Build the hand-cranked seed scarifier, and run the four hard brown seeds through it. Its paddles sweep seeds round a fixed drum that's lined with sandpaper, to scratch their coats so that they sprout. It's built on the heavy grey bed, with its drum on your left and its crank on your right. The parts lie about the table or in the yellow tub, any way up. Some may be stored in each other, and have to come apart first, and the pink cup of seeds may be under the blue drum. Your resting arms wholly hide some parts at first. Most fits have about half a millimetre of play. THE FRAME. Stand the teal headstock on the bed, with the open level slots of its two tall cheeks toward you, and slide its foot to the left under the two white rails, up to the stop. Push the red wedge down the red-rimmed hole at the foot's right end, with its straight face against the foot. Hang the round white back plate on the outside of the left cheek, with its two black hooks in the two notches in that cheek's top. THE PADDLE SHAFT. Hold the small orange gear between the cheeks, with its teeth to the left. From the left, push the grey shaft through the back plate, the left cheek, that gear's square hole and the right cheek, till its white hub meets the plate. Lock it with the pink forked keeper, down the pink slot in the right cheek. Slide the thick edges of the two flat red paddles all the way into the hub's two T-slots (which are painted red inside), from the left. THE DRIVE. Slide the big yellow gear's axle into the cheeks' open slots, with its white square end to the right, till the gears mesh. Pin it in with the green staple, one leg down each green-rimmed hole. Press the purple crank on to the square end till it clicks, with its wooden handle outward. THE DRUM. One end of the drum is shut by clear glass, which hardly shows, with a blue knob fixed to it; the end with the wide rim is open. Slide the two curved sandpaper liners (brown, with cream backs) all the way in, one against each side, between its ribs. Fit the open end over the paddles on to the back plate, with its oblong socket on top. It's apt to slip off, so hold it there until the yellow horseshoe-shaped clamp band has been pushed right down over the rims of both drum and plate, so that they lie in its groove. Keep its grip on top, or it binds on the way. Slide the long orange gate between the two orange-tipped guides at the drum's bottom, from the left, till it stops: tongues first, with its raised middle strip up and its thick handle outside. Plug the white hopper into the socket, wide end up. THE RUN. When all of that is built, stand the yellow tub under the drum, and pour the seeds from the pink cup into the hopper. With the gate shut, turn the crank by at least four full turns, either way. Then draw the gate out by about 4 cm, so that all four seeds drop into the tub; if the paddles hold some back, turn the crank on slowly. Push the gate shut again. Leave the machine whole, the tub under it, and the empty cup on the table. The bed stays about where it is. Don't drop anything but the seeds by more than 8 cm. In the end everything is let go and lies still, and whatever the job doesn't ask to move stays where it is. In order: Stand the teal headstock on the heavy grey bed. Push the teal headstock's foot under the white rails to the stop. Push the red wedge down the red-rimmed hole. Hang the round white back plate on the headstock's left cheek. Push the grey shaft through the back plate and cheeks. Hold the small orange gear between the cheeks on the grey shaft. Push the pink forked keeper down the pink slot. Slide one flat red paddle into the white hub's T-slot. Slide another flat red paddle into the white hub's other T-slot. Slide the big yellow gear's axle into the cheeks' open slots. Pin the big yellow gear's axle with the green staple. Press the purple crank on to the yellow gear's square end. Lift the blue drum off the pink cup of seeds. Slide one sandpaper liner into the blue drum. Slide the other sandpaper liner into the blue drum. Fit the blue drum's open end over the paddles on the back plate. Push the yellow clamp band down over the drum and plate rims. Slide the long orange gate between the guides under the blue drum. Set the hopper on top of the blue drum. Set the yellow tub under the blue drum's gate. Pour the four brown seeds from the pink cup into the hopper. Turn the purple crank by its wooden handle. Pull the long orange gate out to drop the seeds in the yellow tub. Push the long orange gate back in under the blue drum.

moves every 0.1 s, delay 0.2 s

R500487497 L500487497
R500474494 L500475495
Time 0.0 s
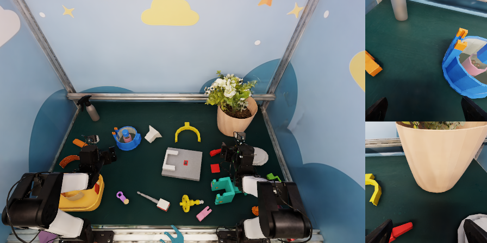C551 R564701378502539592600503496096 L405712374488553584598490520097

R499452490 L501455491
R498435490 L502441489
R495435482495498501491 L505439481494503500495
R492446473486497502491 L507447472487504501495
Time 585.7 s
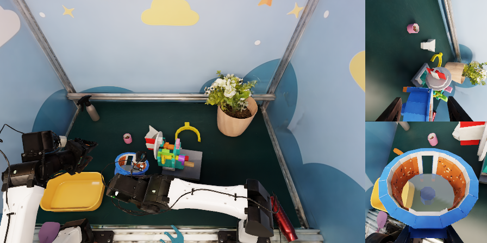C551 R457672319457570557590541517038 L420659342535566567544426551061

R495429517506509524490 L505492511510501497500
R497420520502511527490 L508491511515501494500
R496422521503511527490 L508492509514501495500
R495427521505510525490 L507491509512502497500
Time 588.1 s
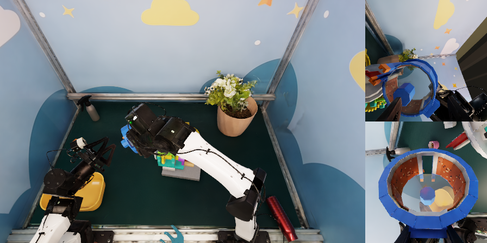C551 R459645345444571542550570449038 L438649345558481579491402483061

R496448514514504516490 L504482504509499499500
R496460512511503513490 L503480503510499499500
R497472508508502509490 L503477503511498500500
R496481505505501507490 L502478500511499500500
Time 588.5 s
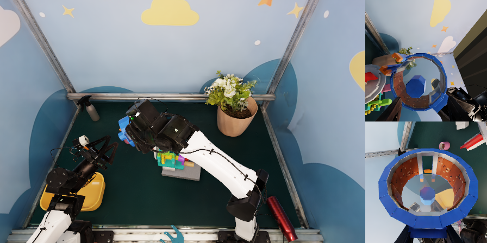C551 R459637347440564548544576452038 L440648347558478578489402481061

R495488503504500505490 L500479498511499500500
R496492501502499503490 L499480497511498500500
R497495500 L499481497510498500500
L499483497510498500500
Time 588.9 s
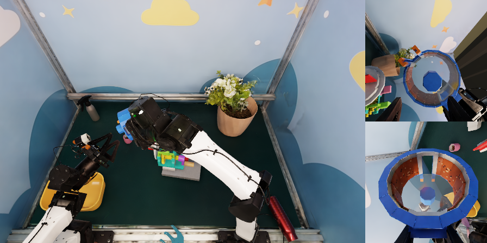C551 R458632348437558552538581456038 L441648348558478578489402481061

L499483497510499501500
R499502499 L500484497509499501500
R499503499 L500487497507500500500
R499503499 L500490497505500500500
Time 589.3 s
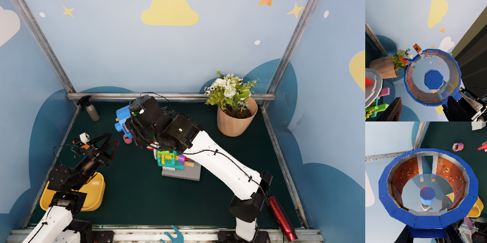C551 R458630349436556553537582457038 L441646348557476578489403479061

R499503499 L500495498
R499503499
R499504499
R499503499
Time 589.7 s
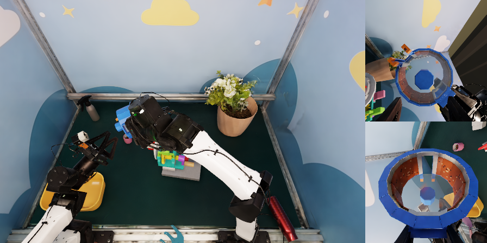C551 R458630349436556553537582457038 L441643348557471577489405472061

R499504500
R500503500
R500504500
R500504500
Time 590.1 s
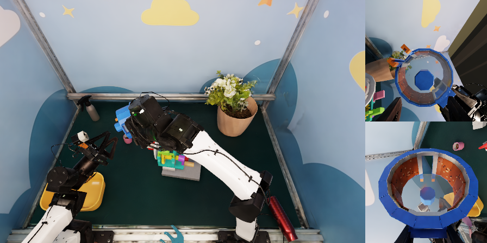C551 R458630348436556552537582457038 L441643348557471577489405472061

R500503500
R500503500
R500503501
R499502501
R499502501
R499502501
hold
R499502501
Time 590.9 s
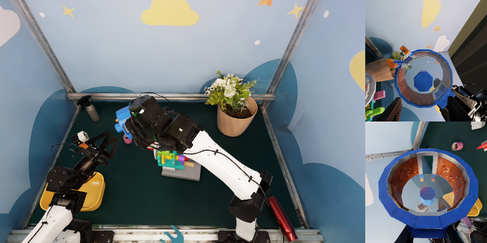C551 R458630348436557552537582457038 L441643348557471577489404472061

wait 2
L505497506
L510494512
L509494512499499499500
L508494514
L505496513501497500500
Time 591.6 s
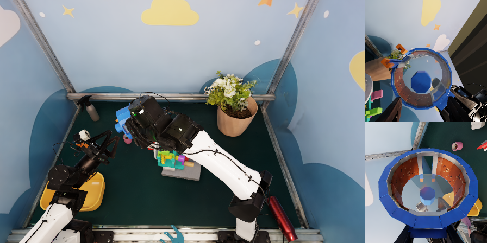C551 R458630348436557552538582457038 L443642349559472576489404474061

L505493512502497500500
L504493511502497500500
L503493507503497500500
L502493506503498500500
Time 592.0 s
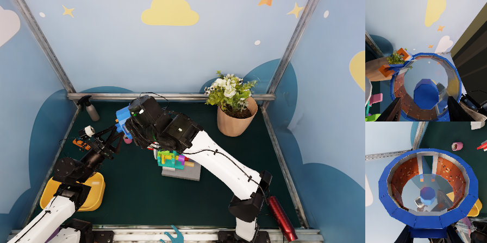C551 R458631348436557552538582457038 L446642353558474577488403477061

L503493507503498500500
L504493508503498500500
L504493508503498500500
L502494505504498500500
